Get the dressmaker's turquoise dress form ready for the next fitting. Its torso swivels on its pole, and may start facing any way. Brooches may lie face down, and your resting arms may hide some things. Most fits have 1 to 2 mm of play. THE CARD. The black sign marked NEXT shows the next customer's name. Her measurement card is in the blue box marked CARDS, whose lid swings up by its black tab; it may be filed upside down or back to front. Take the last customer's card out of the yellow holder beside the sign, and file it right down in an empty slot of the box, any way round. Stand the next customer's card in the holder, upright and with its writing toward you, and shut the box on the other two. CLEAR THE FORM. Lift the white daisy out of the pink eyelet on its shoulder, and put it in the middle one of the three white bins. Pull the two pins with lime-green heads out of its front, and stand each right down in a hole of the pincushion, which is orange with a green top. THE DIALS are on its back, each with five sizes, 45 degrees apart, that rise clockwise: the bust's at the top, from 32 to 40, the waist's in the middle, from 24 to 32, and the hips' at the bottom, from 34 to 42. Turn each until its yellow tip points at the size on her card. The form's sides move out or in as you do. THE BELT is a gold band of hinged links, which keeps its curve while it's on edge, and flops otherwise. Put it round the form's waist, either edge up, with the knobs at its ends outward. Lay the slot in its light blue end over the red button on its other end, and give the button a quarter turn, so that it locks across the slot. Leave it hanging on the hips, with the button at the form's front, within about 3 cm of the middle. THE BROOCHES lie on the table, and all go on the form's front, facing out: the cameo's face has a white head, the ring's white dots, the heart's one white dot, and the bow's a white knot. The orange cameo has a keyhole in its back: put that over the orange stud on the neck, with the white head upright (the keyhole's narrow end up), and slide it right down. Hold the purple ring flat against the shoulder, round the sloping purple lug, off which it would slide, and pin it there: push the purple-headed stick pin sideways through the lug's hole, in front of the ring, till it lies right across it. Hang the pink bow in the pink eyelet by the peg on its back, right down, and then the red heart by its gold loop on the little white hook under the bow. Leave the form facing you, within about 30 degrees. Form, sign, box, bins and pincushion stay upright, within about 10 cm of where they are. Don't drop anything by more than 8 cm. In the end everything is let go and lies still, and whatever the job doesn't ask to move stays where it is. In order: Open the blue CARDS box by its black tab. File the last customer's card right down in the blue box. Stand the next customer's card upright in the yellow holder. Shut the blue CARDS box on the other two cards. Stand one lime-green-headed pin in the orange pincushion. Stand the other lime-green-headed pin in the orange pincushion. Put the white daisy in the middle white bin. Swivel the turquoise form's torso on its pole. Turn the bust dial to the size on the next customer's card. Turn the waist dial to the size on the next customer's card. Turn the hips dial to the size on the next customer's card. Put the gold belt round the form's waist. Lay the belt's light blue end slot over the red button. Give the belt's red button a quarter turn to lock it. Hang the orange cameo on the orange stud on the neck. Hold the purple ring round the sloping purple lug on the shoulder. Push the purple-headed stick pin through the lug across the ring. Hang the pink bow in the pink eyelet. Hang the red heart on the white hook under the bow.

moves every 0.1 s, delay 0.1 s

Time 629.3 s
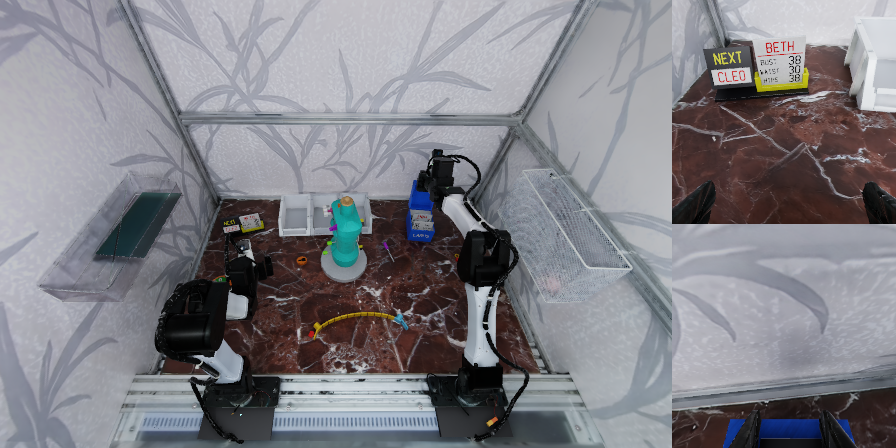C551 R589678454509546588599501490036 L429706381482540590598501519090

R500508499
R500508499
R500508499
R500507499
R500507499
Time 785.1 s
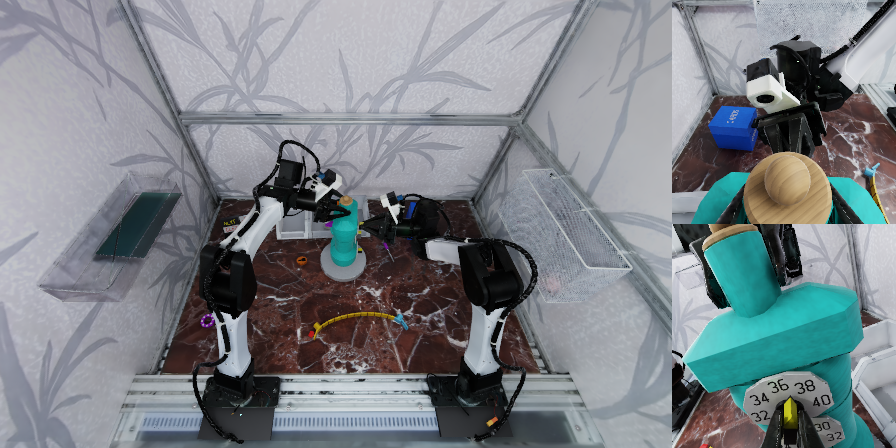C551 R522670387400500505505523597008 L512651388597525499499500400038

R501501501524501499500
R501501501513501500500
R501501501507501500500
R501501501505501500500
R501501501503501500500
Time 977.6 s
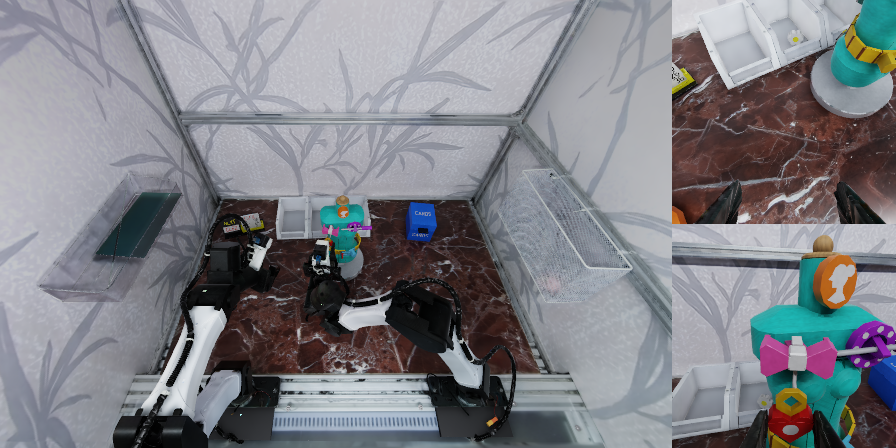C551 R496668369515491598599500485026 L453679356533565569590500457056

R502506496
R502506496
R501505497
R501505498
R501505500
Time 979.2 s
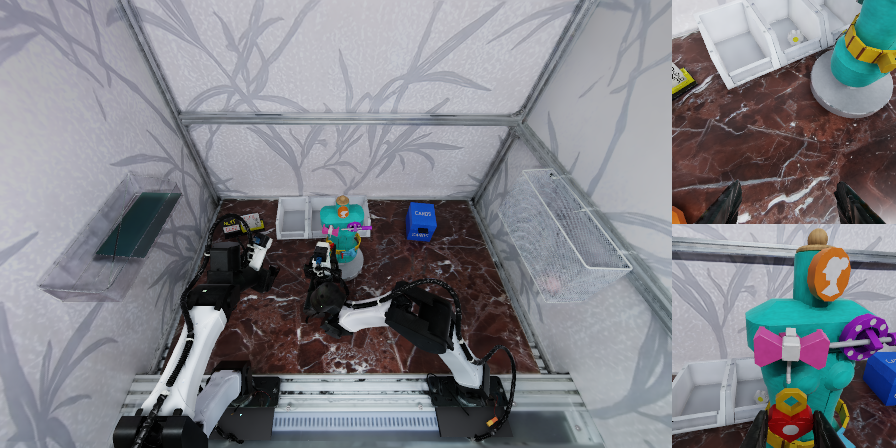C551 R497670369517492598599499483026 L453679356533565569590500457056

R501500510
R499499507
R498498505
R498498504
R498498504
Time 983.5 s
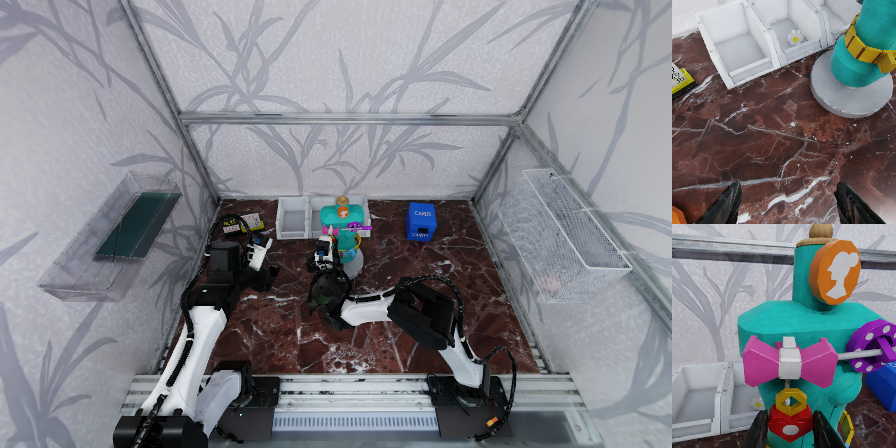C551 R499670374517492598599498483026 L453679356533565569590500457056

R498502503
R497502501
R498502500
R498502500
R498502500
R498502500
R498502500
R498502500
R498502500
R498502500
R498502500
R498502500
R498502500
R498502500
R499502501
R499502501
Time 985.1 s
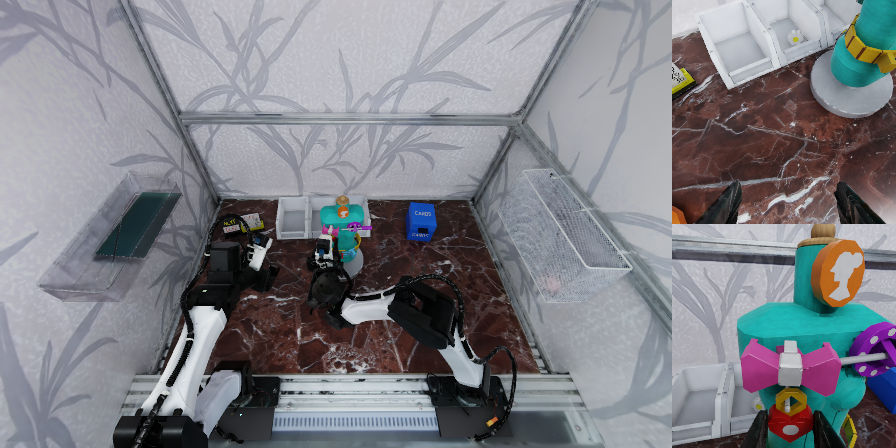C551 R498669374516492598599499484026 L453679356533565569590500457056

R499503500
R499503500
R500503500
R500503500
R500503500
R500503500
R500503500
R500502500
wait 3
R503500500
R504500500
R505501500
R507501499
R507501499
R507500500
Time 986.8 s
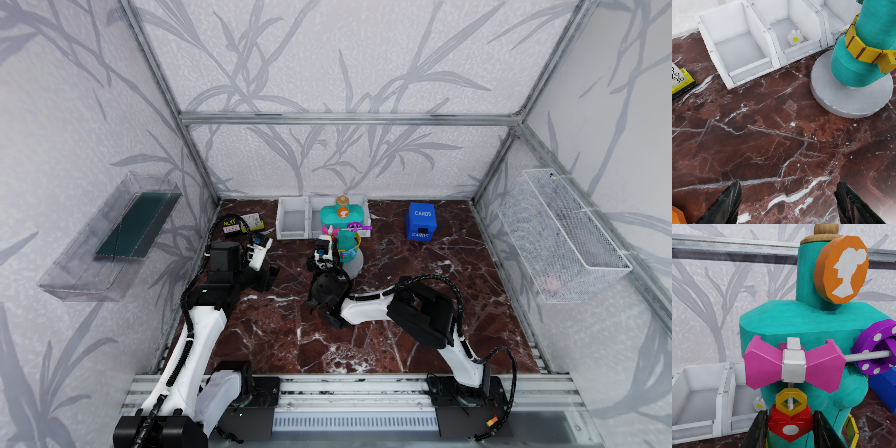C551 R498671374516492598599498484026 L453679356533565569590500457056

R506498500
R506498500
R506498500
R505498500
R505498499
R505498499
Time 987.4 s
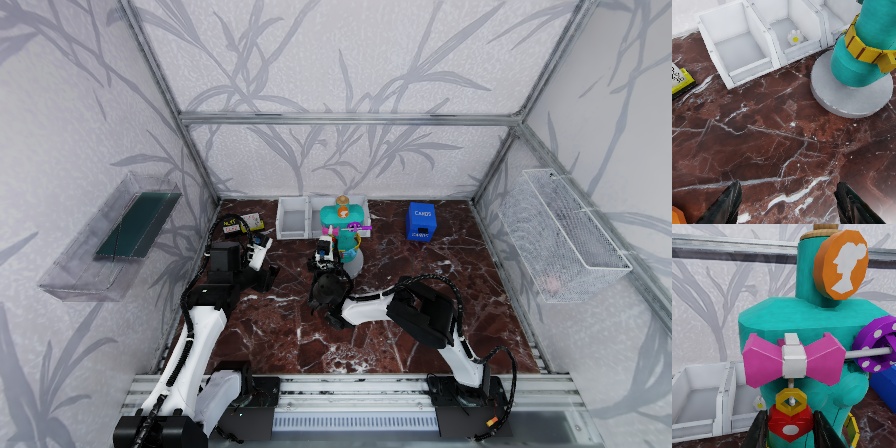C551 R498671374515492599599499485026 L453679356533565569590500457056

R505498500
R504498500
R503499500
R503499500
R502499500
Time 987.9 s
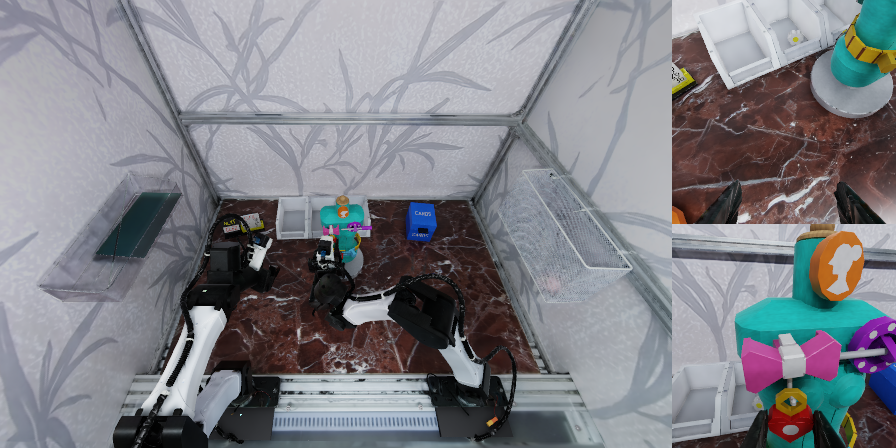C551 R499670374515492599599498485026 L453679356533565569590500457056

R502499500
hold
hold
hold
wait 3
R499499500500501500516
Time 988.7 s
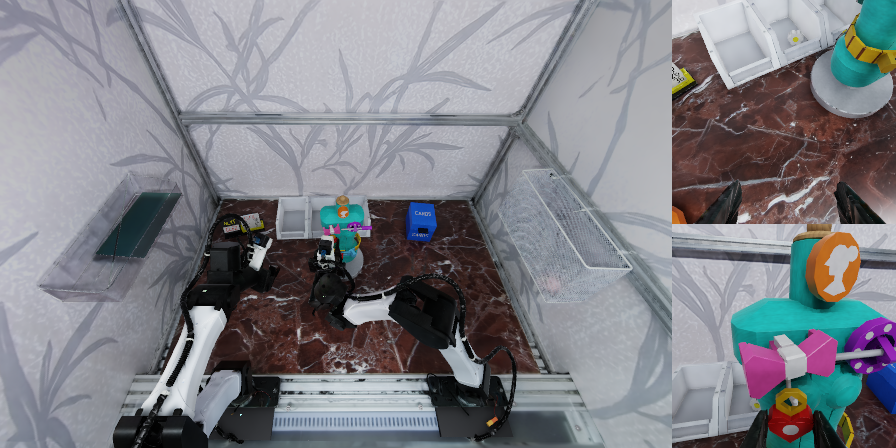C551 R500670374516492598599498484026 L453679356533565569590500457056

R499499500500501500516
R499499500501500500511
R497498500
R496498500
R496499500
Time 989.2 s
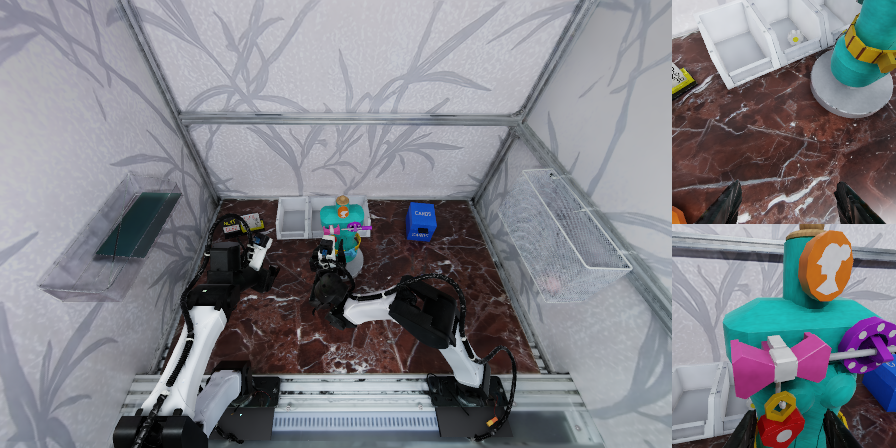C551 R501670374518492598598498482041 L453679356533565569590500457056

R493500490
R491502480
R491504473
R490507467
R493512466498500497500
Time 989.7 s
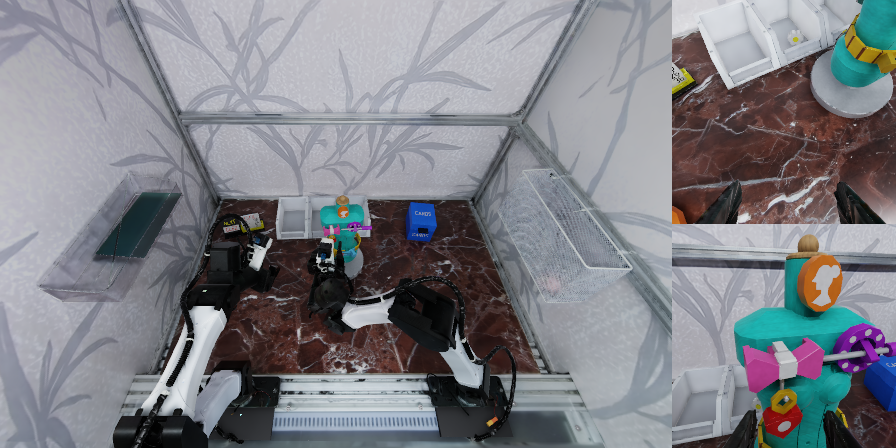C551 R498667368516490598599502484041 L453679356533565569590500457056

R496516468497501495500
R498518473497501494500
R498518477497501492500
R498518481495500490500
R498516487496500491500
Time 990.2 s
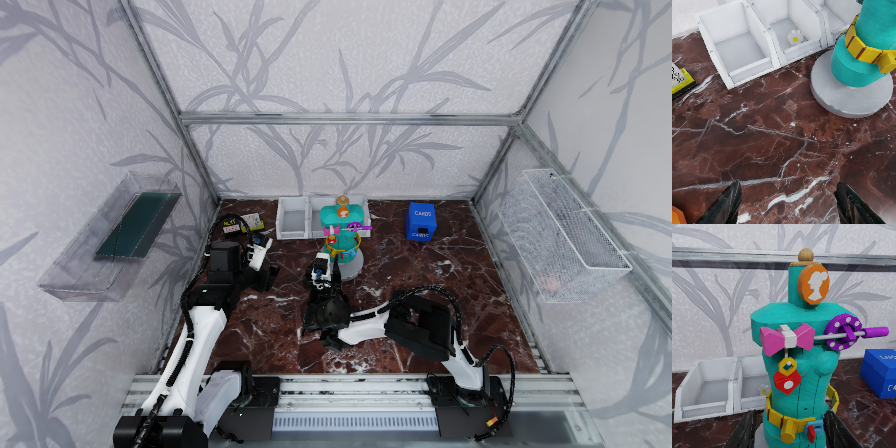C551 R496668358515492599599499485041 L453679356533565569590500457056

R499514493497501493500
R500511496498501495500
R500511498498500495500
R499511498498500496500
R499511498499500496500
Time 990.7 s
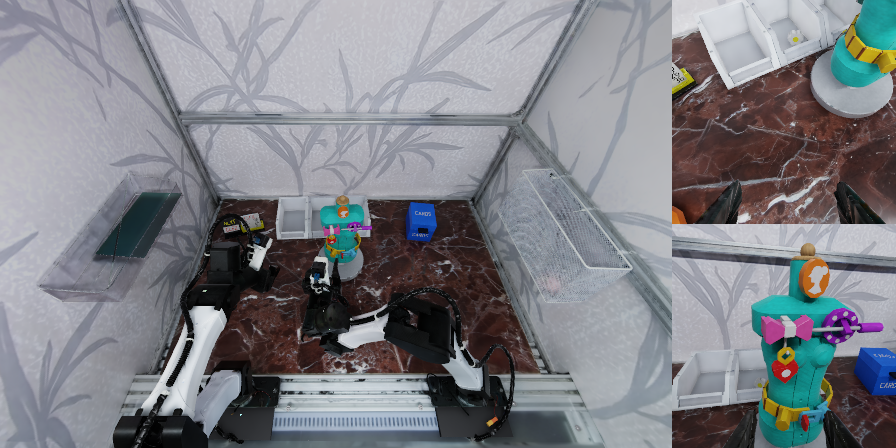C551 R497669356515493599599495484041 L453679356533565569590500457056

R498509498499500497500
R498508498
R498507498
R499506499
R499503500
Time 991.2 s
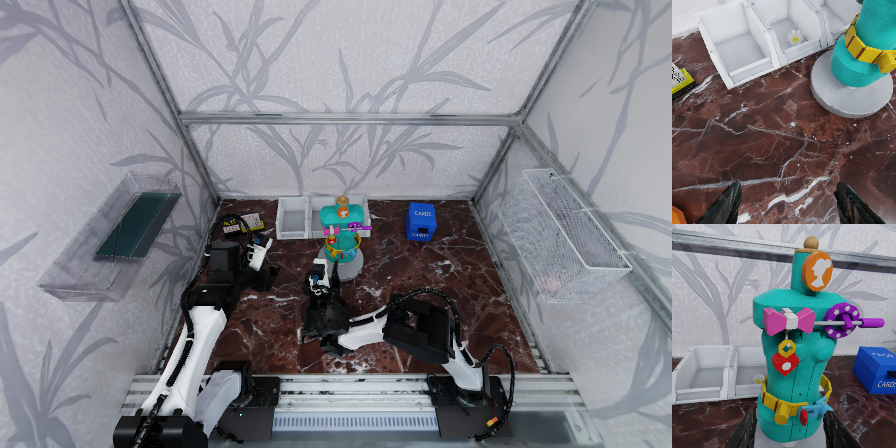C551 R496671356515494599599493485041 L453679356533565569590500457056

hold
hold
hold
hold
hold
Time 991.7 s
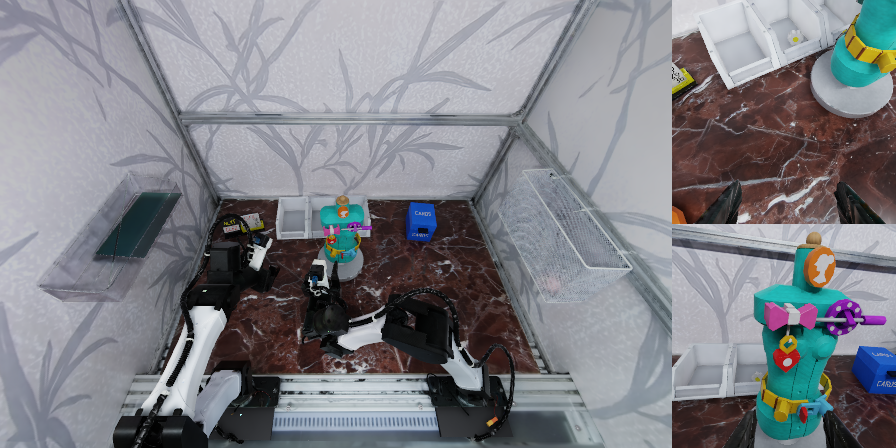C551 R496672356515494599598492485041 L453679356533565569590500457056

hold
hold
hold
hold
hold
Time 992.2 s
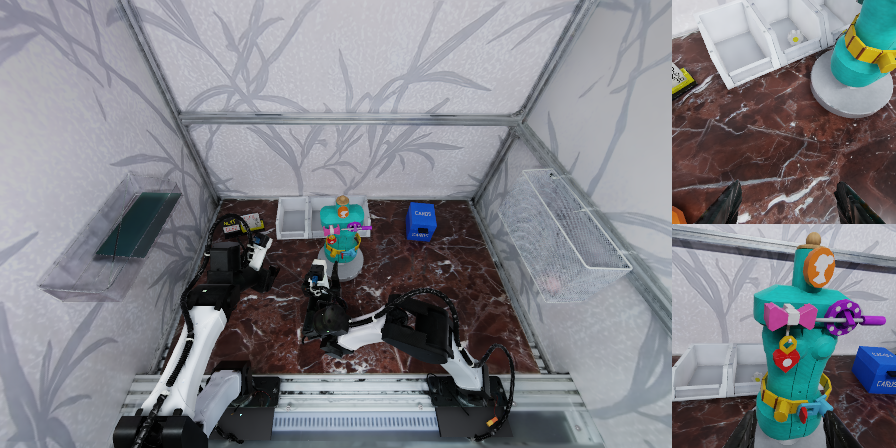C551 R496671356515494599598492485041 L453679356533565569590500457056

hold
hold
hold
hold
hold
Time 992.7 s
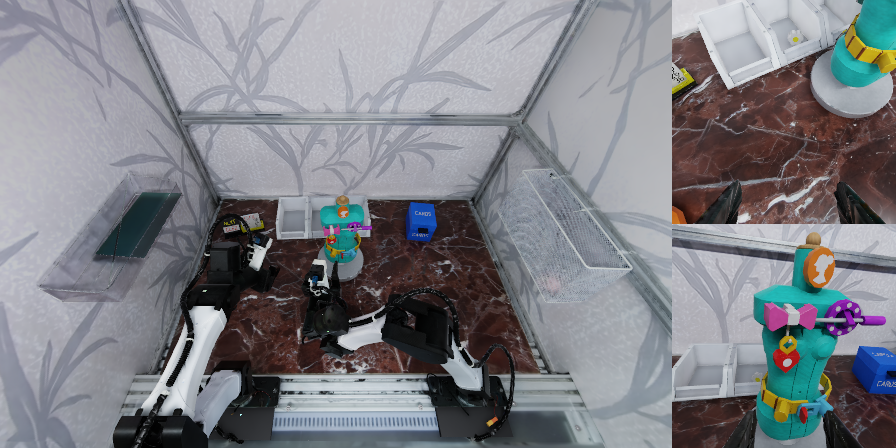C551 R496671356515494599599492485041 L453679356533565569590500457056

done
